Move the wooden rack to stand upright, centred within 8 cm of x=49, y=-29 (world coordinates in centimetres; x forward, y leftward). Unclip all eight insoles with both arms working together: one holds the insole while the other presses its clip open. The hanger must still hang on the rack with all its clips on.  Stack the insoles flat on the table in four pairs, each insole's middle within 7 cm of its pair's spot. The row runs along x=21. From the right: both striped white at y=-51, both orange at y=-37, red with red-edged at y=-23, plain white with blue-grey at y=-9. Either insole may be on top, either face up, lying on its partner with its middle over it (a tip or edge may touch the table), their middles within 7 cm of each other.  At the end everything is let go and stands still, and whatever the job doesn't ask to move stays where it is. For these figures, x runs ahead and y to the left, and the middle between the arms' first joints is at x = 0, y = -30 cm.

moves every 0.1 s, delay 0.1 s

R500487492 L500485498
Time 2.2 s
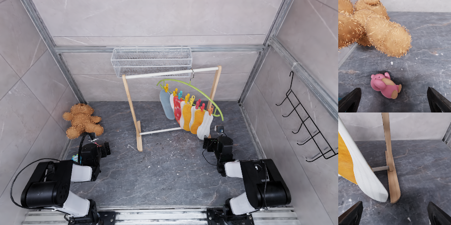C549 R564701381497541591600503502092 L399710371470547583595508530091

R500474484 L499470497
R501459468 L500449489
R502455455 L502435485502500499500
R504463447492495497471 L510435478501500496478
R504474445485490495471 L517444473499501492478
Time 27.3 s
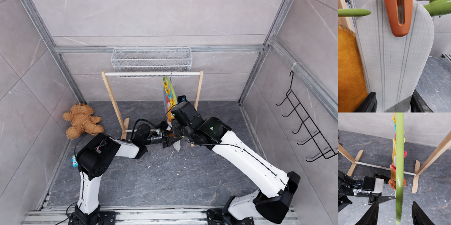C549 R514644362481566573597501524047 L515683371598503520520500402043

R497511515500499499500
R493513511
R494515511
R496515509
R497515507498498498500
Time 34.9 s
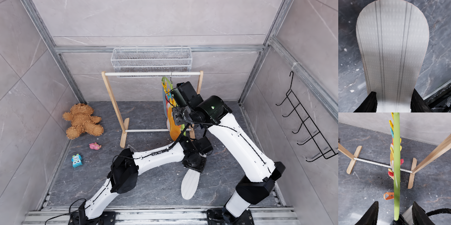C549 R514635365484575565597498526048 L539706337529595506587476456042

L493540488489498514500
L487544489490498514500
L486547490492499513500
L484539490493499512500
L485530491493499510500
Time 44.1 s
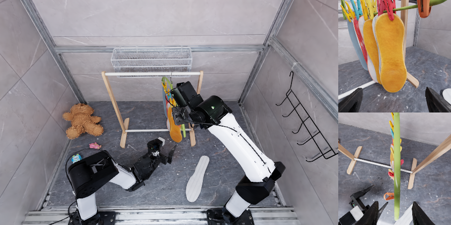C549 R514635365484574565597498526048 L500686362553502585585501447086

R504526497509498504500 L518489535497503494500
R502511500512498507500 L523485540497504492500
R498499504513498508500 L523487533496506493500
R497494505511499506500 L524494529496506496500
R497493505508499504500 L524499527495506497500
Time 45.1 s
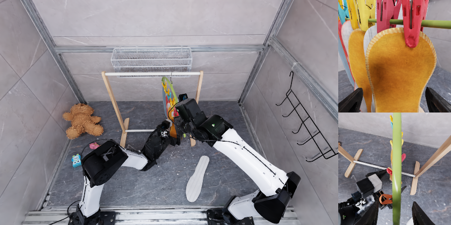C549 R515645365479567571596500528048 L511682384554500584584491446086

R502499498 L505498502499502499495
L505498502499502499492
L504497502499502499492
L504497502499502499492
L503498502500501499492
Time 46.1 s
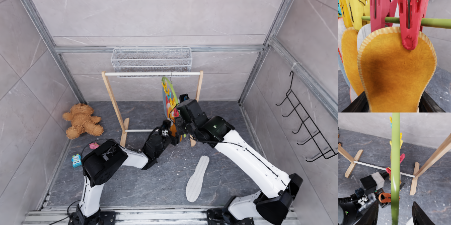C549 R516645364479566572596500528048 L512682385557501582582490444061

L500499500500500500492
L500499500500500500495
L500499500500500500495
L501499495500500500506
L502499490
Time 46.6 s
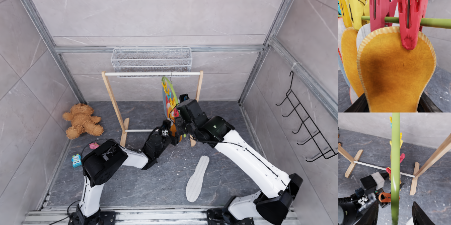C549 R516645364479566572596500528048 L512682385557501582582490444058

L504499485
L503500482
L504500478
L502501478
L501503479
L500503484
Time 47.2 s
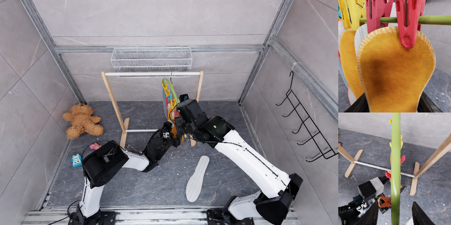C549 R516645364479566572596500528048 L514681381556500583582489444058

L499501485
L499499485
L499499484
L500497484
L499496487
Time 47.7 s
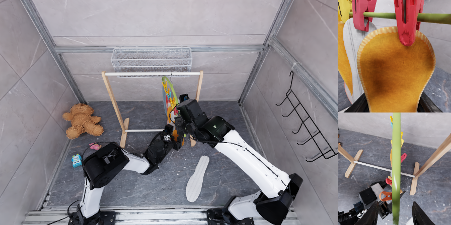C549 R516645364479566572596500528048 L515683378557501582582489444058

L497496489
L496496491
L496496492
L497495492
L497495492
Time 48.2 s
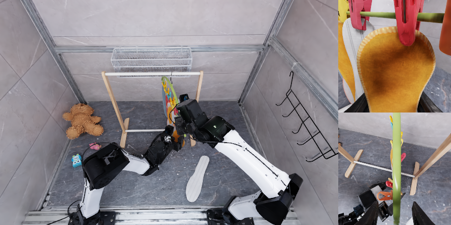C549 R516645364479566572596500528048 L515683377556501583582489444058

L498496493
L499497496
hold
hold
hold
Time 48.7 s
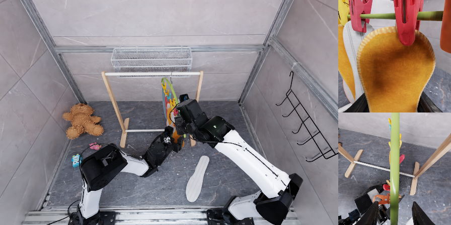C549 R516645364479566572596500528048 L515682375556501583582490444058

hold
hold
hold
hold
hold
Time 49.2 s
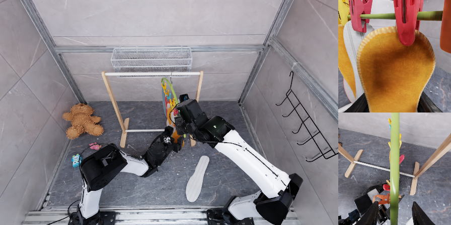C549 R516645364479566572596500528048 L515682375556501583582490444058

hold
hold
hold
hold
hold
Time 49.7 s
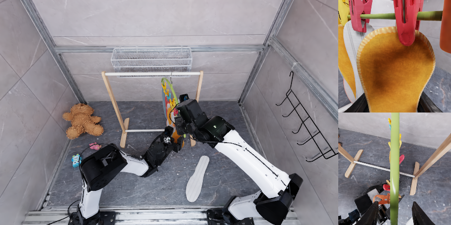C549 R516645364479566572596500528048 L515682375556501583582490444058

hold
hold
hold
hold
hold
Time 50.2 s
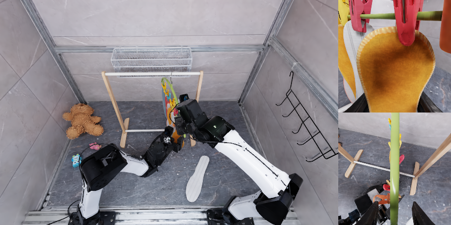C549 R516645364479566572596500528048 L515682375556501583582490444058

hold
hold
hold
hold
hold
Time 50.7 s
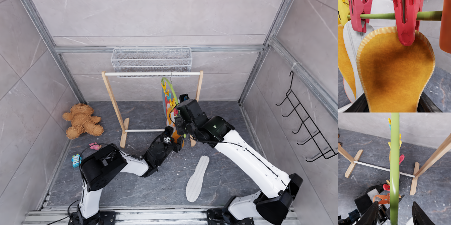C549 R516645364479566572596500528048 L515682375556501583582490444058

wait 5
R497505507500501500505
R495509513500501500505
R495509514
R495509515
R496506514
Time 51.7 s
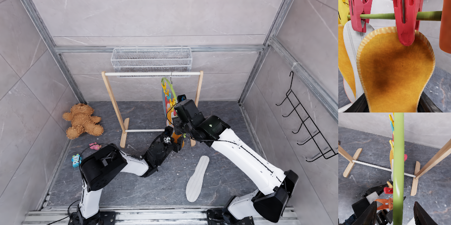C549 R514648366480567571596499528052 L515682375556501583582490444058

R497504515
R498503513
R497503511
R497503510
R496504511
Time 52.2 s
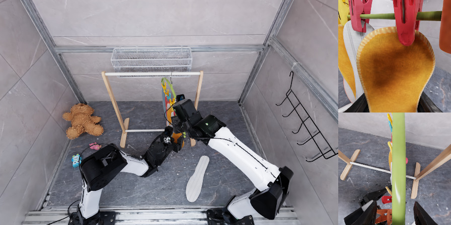C549 R513650370480567572596499527052 L515682375556501583582490444058

R497505511
R497505510
R497503508
R498500506
R498499505501499502495
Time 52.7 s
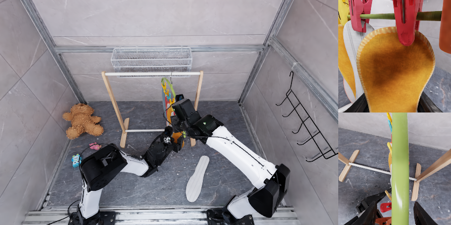C549 R513652372480567572596499527052 L515682375556501583582490444058

R499499504500499502495
R499500504500499501491
R499500503500499501491
R499499503500499501491
R499499502500499501491
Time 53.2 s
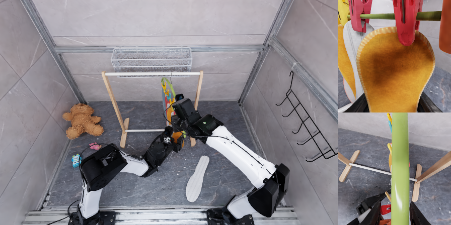C549 R512652372479566572596500528039 L515682375556501583582490444058

R500499502501500501491
R501499502501501500491
R502500501501501500491
R503500501500501499491
R503500500500501499491
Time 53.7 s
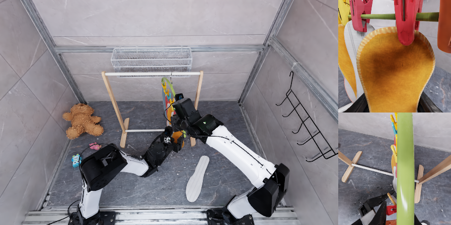C549 R512652373478566572596501529024 L515682375556501583582490444058

R502500500500501499491
R501500499500500499491
R500501498500500499492
R500501498499500499494
R500501498499500500495
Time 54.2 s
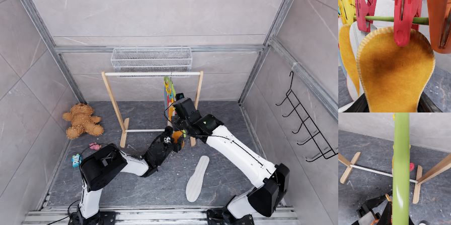C549 R512652373479565573596500528012 L515682375556501583582490444058

R500501498499500500495
R500501498499499500495
R500501498499499500506
R500501498
R499501498
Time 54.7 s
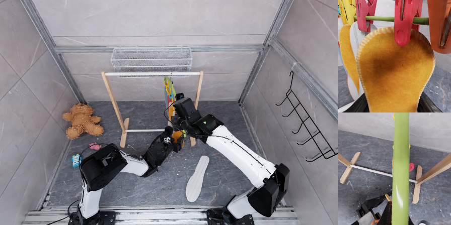C549 R513652373479565573596500528011 L515682375556501583582490444058

R499501498
R500501498
hold
R500501498
hold
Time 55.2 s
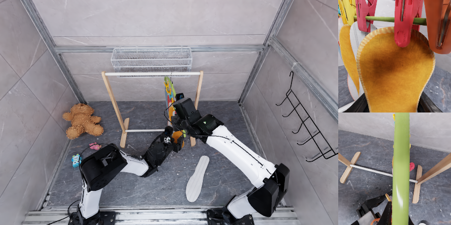C549 R512652373479566572596500528012 L515682375556501583582490444058

hold
hold
hold
hold
hold
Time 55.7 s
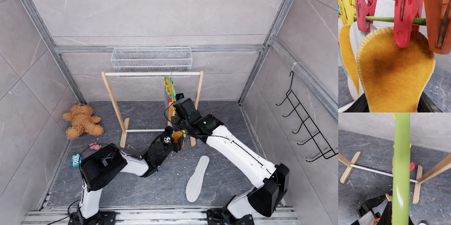C549 R512652373478566572596500528012 L515682375556501583582490444058

hold
hold
hold
hold
hold
hold
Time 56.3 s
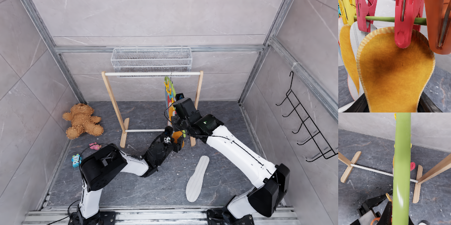C549 R512652373478566572596501529011 L515682375556501583582490444058

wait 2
L498502497497500502500
L497504495493500504500
L494508490487500508500
L493514487481500512500
R500499499499501500500 L490524483477499515500
R500498497498501499500 L488530481475499516500
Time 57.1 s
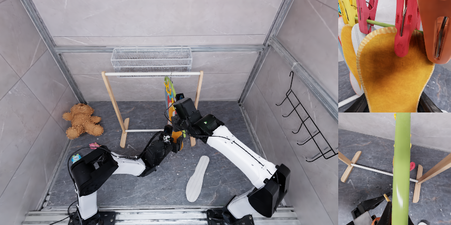C549 R513652373478566572596501529011 L513680372557512582582488444058

R500496495496501499500 L484534477474499517500
R501494493495501498500 L481537473472498518500
R502494494494502498500 L477536469471498519500
R501495496495502498500 L475533466471497519500
R499498499496502499500 L476528463473497519500
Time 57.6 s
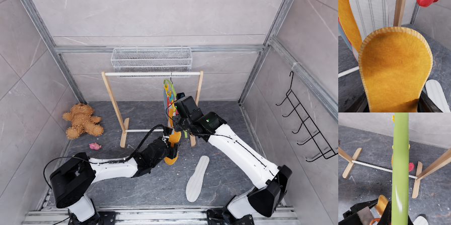C549 R514650370479570569596501529011 L508686362553542574584486448058

R498499501 L477525461473497519500
R497499502499501500537 L479528459474496520500
R497500502499501500537 L480531459474495522500
R495498504500501501521 L482534457475494523500
R493494506502501502500 L483535458477493524500
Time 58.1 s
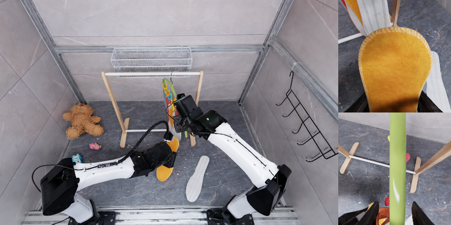C549 R515651368481574565596499528047 L504690348542569559588487454058

R495484499503501503500 L484540459477492526500
R499475489503501503500 L482544461478491528500
R504465482505500504500 L481543465478491529500
R509459478506500504500 L481539468478491528500
R514453478508500505500 L485535478478491526500
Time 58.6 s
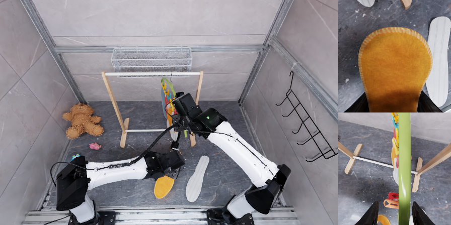C549 R514647366479573565596501529048 L505699334522588541592496461058

R515447480510500507500 L488533485477492525500
R513458485509500505500 L486528489481494521500
R511465488508500504500 L488527495482495519500
R509470490507499503500 L487528503482495518500
R507478493506499502500 L489531508484495516500
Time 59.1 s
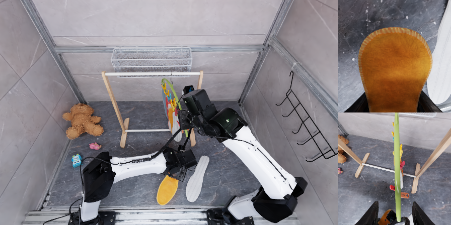C549 R517631361474565571595506530048 L509706331505597524594503466058

R505483494505500502500 L487535505486497515500
R504488495504500501500 L481536497489499514500
R503490497504500501500 L483534494492500512500
R503491498504500501500 L484525495494500510500
R503490498504500501500 L484521496495500509500
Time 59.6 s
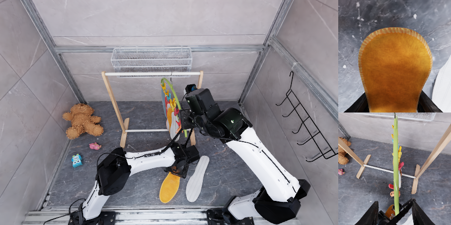C549 R518629359473564572595507530048 L510714335499599515595506469058

R502491498503500501500 L483519495495500509522
R501494500 L482519495494500510522
R499496501 L482518495494500510514
R499498502 L482518495495500510500
R499498502 L483515496495500509500
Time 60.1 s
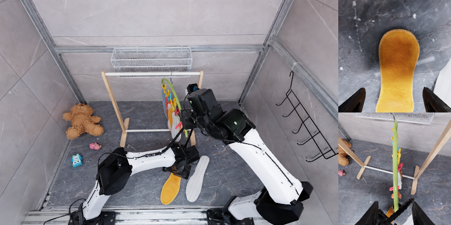C549 R519627359472562573595507530048 L510716335498599514595506469079

R499498501 L486509496496500507500
R499498501 L491495495498500505500
L495484495
L499475496
L503469498
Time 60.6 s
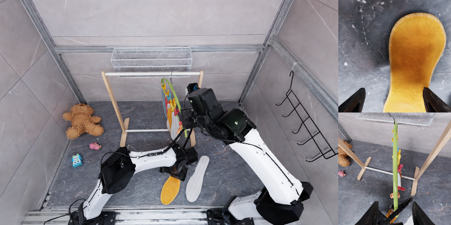C549 R519626359472561574595507530048 L505718333489599509594513469079

L505468498502500497500
L504472498502500497500
L504472498502500497500
R499502501 L506470499503500496500
L508469500503500495500
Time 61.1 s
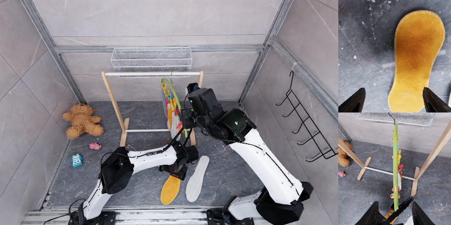C549 R519626359472561574595507530048 L504714333486599508594515469079

L507470500503500495500
L507470499503500495500
L507470499503500495500
L507472499503500494500
L507474499503500494500
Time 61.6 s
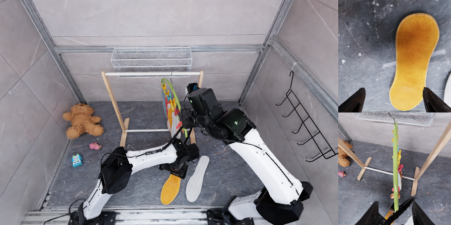C549 R519626359472561574595507530048 L504711333486599508594516469079

L507476498503500494500
L507477499503500494500
L508477499504500494500
L508477499504500494500
L508477499504500494500
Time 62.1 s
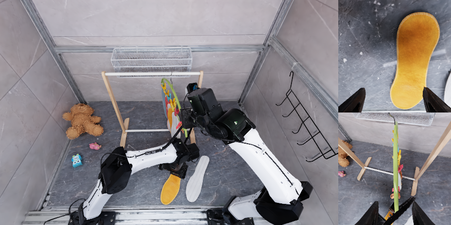C549 R519626359472561574595507530048 L504710332486599507594516469079

L508479500503500494500
L506486501502499496500
L502496501
L499504500
L498505500
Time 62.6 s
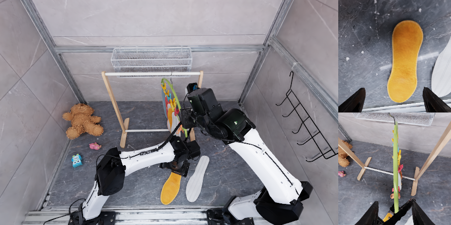C549 R519626359472561574595507530048 L506703332492599511594511469079

L498505500
L498505500
L499505500
L499505500
L499505500
L499505500
L499505500
L492503495502503498500
L485502490505506496500
L478497485509510491500
L484483487515514482500
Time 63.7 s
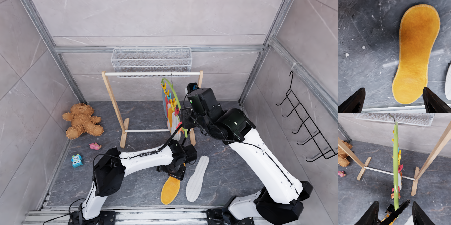C549 R519626359472561574595507530048 L500708329488599509593514468079

L496478496519516476500
L506480505521515473500
L518487517521514473500
L523492523521513474500
L531491531521511473500
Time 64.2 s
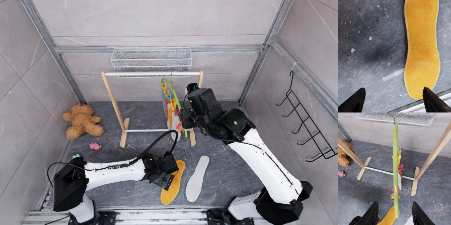C549 R519626359472562574595507530048 L491707323510597524589502454079

L536488536522510472500
L541483546523508470500
L544480550524507470500
L544474553525507470500
L542473553526507471500
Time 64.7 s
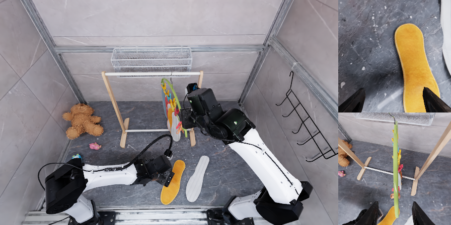C549 R519626359472562574595507530048 L497711334535585539583491445079

L535472552526506473500
L529470549527505474500
L523463547528505475500
L518457545530505475500
L512452541531504477500
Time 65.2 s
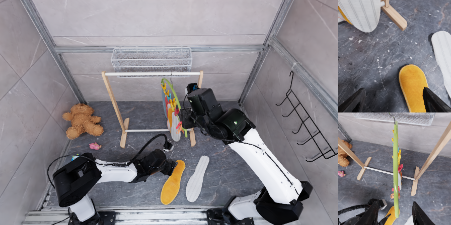C549 R519626359472562574595507530048 L503710350553564556579487440079

L506449538532503478500
L501446533533502479500
L496444530534502480500
L491443524534501482500
L488442520533501483500
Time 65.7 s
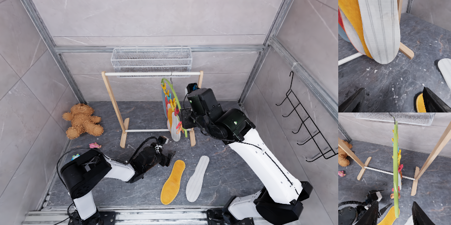C549 R519626359472562574595507530048 L501702363561536571577492437079

L490445514529501485500
L492449509525501487500
L497458504520501490500
L499468501515502492500
L500476500511502494500
